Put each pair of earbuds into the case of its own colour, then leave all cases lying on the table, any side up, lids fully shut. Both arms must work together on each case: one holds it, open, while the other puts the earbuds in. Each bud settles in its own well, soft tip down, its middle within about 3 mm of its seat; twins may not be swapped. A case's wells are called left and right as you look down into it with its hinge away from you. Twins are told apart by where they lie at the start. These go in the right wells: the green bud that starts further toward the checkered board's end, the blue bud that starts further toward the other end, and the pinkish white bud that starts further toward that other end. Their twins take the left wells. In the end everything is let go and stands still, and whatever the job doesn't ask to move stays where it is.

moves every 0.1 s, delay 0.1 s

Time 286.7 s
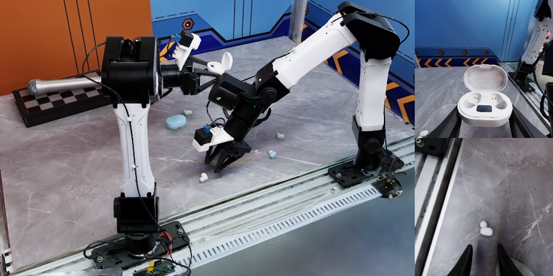C538 R503689463451584477442488581032 L507647509596505526526494404058

R492510500
R490507499
R490503498
R490502498500499503500
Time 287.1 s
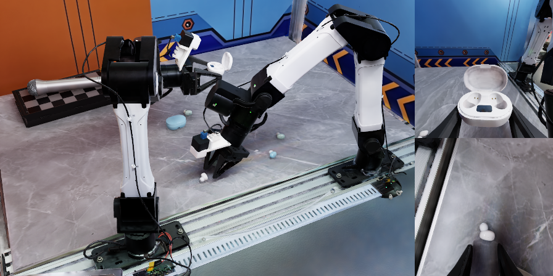C538 R502693463453585477442489580032 L507647509596505526526494404058

R491503498
R492505498
R492505498
R494502499
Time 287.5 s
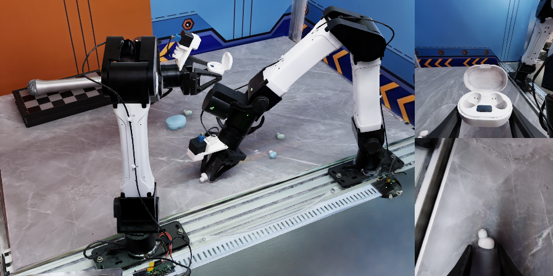C538 R500695462453585477441489580032 L507647509596505526526494404058

R494499500
R497499500
R497499500
R497499500
R497499501
R498499501
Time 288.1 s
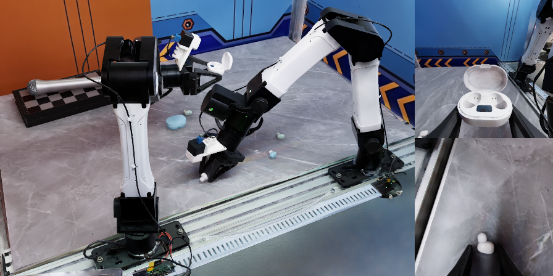C538 R499695462452584477441488580032 L507647509596505526526494404058

hold
hold
hold
hold
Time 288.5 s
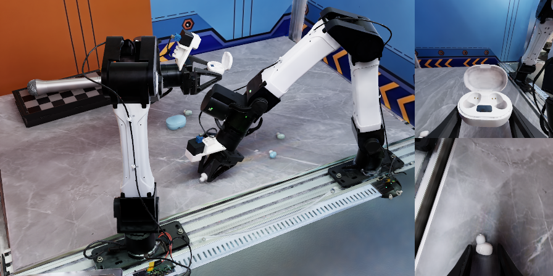C538 R498695462451584477441488580032 L507646508596505526526495404058

hold
R501501500500500499495
R501501500500500499495
R501501500500500499493
R501501500500500500493
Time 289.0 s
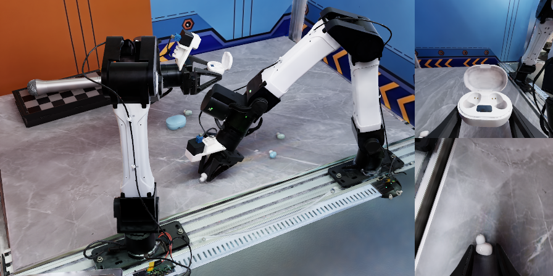C538 R498695462451584477441488580026 L507646508596505526526495404058

R501501500500500500493
R501501500500500499493
R501501500500500499493
R501501500500500500493
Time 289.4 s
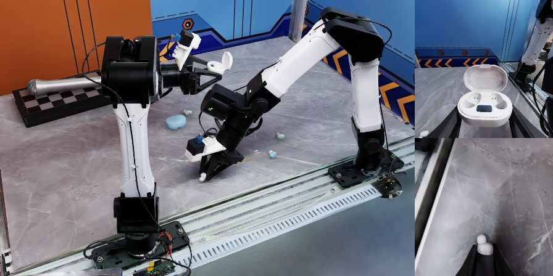C538 R498695462451584477441488580020 L507646508596505526526495404058

R501501500500500500495
R501501500500500500495
R501494500500500499506 L499501500
R501487500499501499500 L499502500
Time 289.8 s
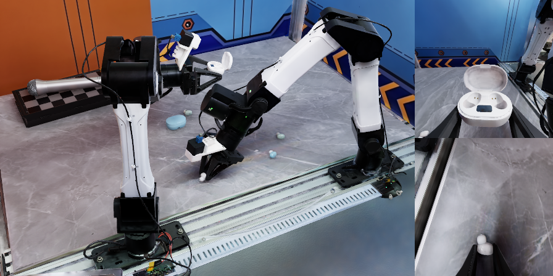C538 R499695462451584477441488580020 L507646509596505526526495404058

R505477502497506496500 L499507496
R509467504494511495500 L499513493
R514461503491516493500 L499521489499502500490
R518457502489519491500 L498526486
